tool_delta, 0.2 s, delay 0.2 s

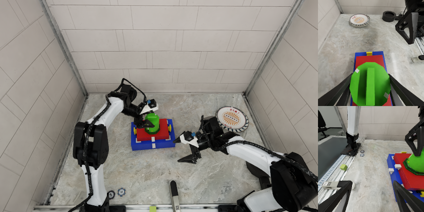R 91 715 347, -92 37 -15, -16 1 99, 88. L -30 708 515, 78 62 1, 2 0 -100, 72. Camera 886, 1 76 65, 100 -1 0

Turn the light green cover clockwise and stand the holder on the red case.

R500500500500500500499 L500500500500500501518
